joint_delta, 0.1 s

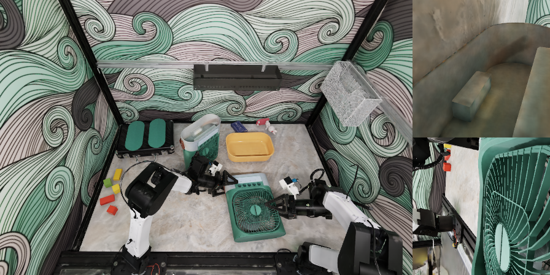R joints -14 73 34 -64 -68 -23, 175 -189 129, 15 92 -37, 12 -39 -91, 78. L joints -33 117 54 25 51 -62, 297 -51 52, -2 -92 -38, 4 -38 92, 88. Camera -120 62 884, 65 0 -76, 0 -100 1

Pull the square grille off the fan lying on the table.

R500500500500499500488 L500500500500500500495
